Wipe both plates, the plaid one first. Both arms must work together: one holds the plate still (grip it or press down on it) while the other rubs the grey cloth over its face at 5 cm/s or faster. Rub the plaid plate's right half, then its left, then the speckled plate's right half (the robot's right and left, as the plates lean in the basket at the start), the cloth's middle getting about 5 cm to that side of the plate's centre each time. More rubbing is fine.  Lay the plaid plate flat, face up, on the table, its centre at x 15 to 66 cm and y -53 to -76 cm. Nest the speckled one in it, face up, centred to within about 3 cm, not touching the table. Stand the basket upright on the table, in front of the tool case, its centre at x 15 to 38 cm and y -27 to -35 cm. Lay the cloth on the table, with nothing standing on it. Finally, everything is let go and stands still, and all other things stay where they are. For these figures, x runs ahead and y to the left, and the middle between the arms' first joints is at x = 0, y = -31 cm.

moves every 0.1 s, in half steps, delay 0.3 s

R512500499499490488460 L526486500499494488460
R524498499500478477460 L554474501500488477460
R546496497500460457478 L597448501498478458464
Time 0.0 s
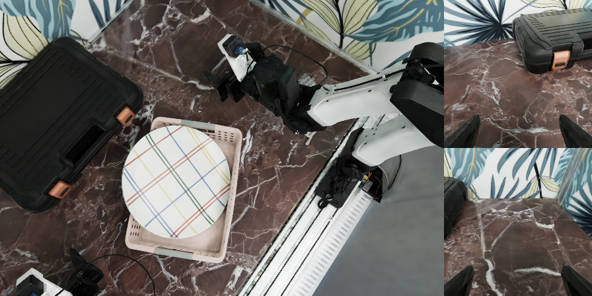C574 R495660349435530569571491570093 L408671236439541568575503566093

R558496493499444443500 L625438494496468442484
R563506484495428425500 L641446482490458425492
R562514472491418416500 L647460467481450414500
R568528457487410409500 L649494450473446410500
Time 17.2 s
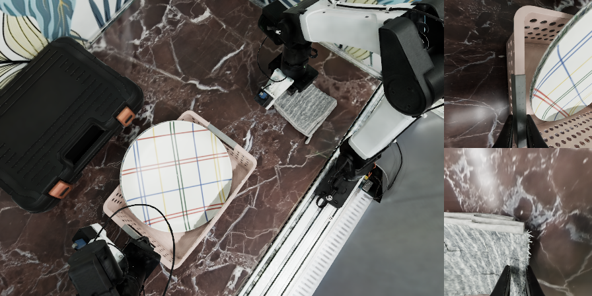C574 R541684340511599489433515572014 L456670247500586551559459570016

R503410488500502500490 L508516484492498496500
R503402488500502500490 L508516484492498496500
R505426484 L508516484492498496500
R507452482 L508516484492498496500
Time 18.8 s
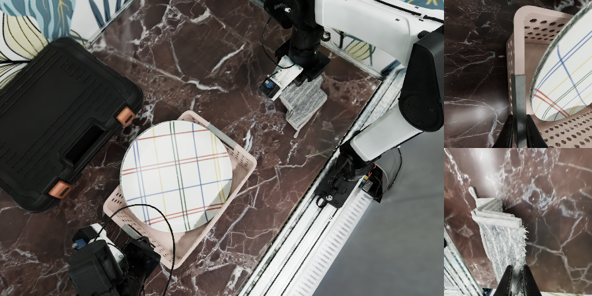C574 R542668338512599488434517573011 L456670247500586551559459570016

L508516484492498496500
R487478487505498506491 L508516484492498496500
R476456473510498513491 L508516484492498496500
R462422454516498521491 L508516484492498496500
R453398440518500526491 L508516484492498496500
R450390432516502531491 L508516484492498496500
R452392428512504529491 L508516484492498496500
R452400426511506527491 L508516484492498496500
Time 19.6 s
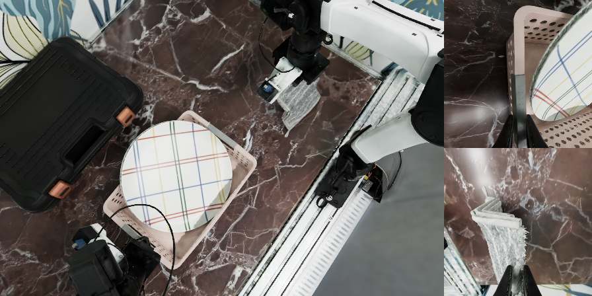C574 R539663335508600494431510572011 L456670247500586551559459570016

R448406424510506525491 L508516484492498496500
R442418419511508524491 L508516484492498496500
R437428419514510522491 L508516484492498496500
R432448419513512517491 L508516484492498496500
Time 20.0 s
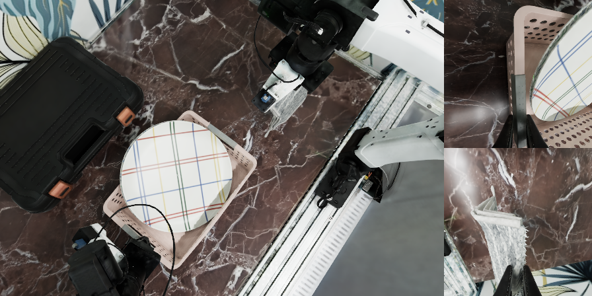C574 R528642323489599507428487568011 L456670247500586551559459570016

R429462421515516516491 L508516484492498496500
R421484425514518512491 L508516484492498496500
R413498423515520509491 L508516484492498496500
R408506424515520509491 L508516484492498496500
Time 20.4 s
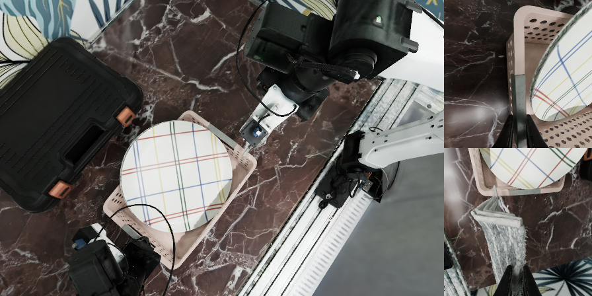C574 R518630306477596512426474562011 L456670247500586551559459570016

R404506422514520512491 L508516484492498496500
R405504420514518515491 L508516484492498496500
R402504416512516516491 L508516484492498496500
R412504429511514514491 L508516484492498496500
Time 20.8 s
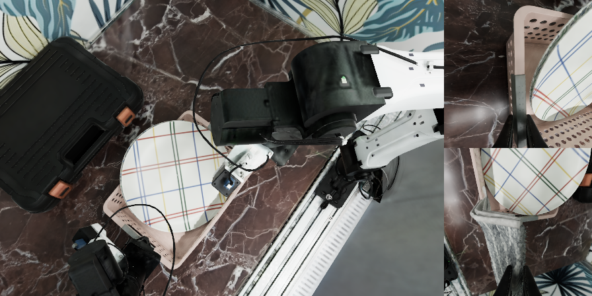C574 R507630290477596518425471559011 L456670247500586551559459570016

R425504442510512513491 L508516484492498496500
R448502472507512512491 L508516484492498496500
R469500493505510509491 L508516484492498496500
R482500506505508506491 L508516484492498496500
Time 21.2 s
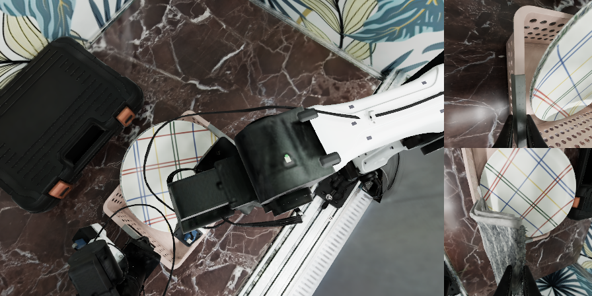C574 R494631274474594523427465559011 L456670247500586551559459570016

R484500505505506506491 L508516484492498496500
R481500505503504508491 L508516484492498496500
R482502503502504506491 L508516484492498496500
R483504501 L508516484492498496500
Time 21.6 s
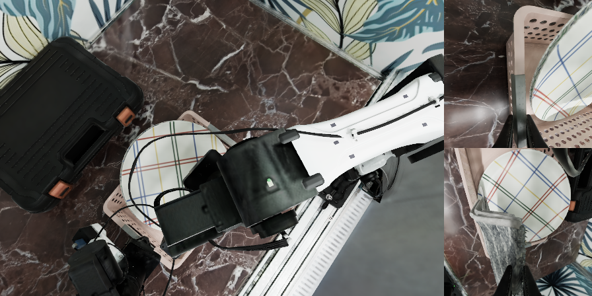C574 R491631272473593525429464561011 L456670247500586551559459570016

R486504501 L508516484492498496500
R487504500 L508516484492498496500
R492500499 L508516484492498496500
R496498498 L508516484492498496500
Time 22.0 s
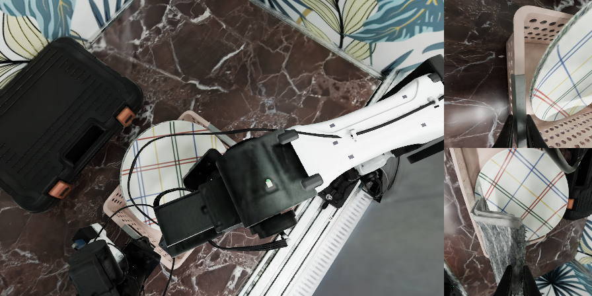C574 R491631272473592527430462561011 L456670247500586551559459570016

L508516484492498496500
L508516484492498496500
L508516484492498496500
L508516484492498496500
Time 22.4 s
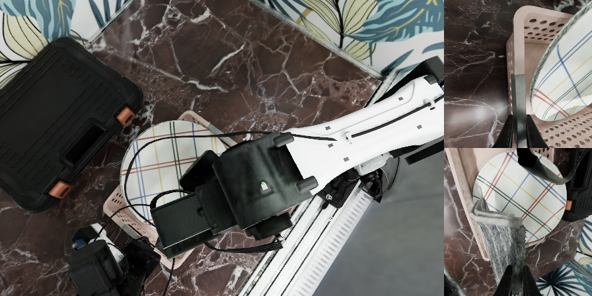C574 R490631272472592527431461561011 L456670247500586551559459570016

R501524504501496502491 L508516484492498496500
R501550507502494503491 L508516484492498496500
R499582516504490502491 L508516484492498496500
R496588521503486508491 L508516484492498496500
R469568535500488513491 L508516484492498496500
R446548542499490516491 L508516484492498496500
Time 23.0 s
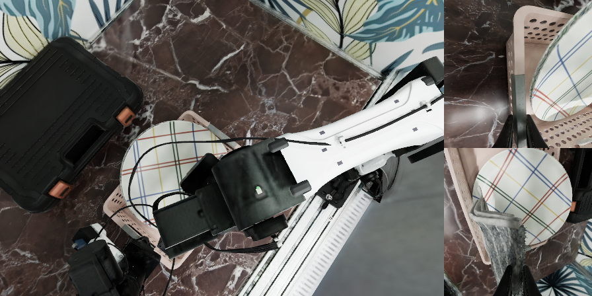C574 R490637272473592528430461560011 L456670247500586551559459570016

R426526548497492515491 L508516484492498496500
R424524549496492508491 L508516484492498496500
R432538543493490498491 L508516484492498496500
R436550535491490492491 L508516484492498496500
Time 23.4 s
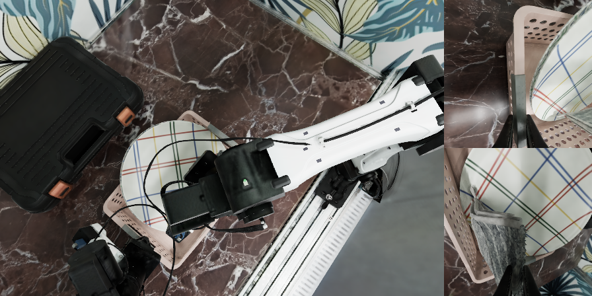C574 R487649279471591529429459558011 L456670247500586551559459570016

R444550523488488491491 L508516484492498496500
R451546515488488494491 L508516484492498496500
R460546511488490494491 L508516484492498496500
R465546507488492494491 L508516484492498496500
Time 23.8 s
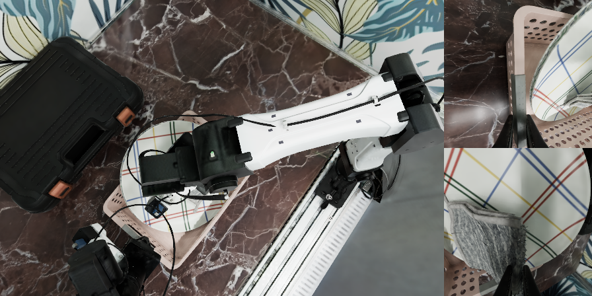C574 R478656288472592528429461559011 L456670247500586551559459570016

R476532501489492496491 L508516484492498496500
R485518497492492499491 L508516484492498496500
R491504492493492501491 L508516484492498496500
R494500492494494499491 L508516484492498496500
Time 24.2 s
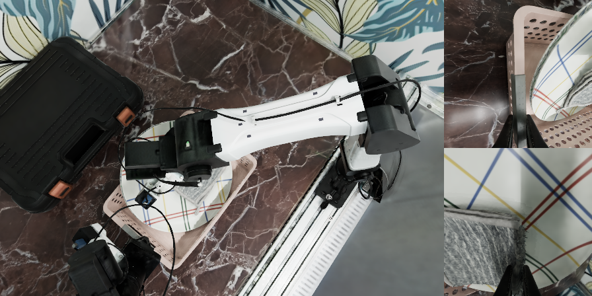C574 R472663292475594525427465559011 L456670247500586551559459570016

R495500494494496499491 L508516484492498496500
R496502495494496499491 L508516484492498496500
R499504496 L508516484492498496500
R500506497 L508516484492498496500
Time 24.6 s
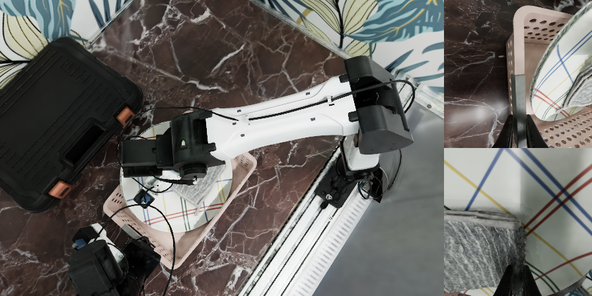C574 R471664292475594524426466558011 L456670247500586551559459569016

R502504499 L508516484492498496500
L508516484492498496500
L508516484492498496500
L508516484492498496500
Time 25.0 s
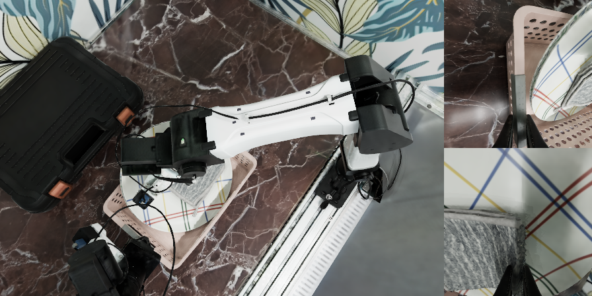C574 R471664291475594522425467558011 L456670247500586551559459569016

L508516484492498496500
R500500500500500500531 L508516484492498496500
R500500500500500500531 L508516484492498496500
R500500500500500500523 L508516484492498496500
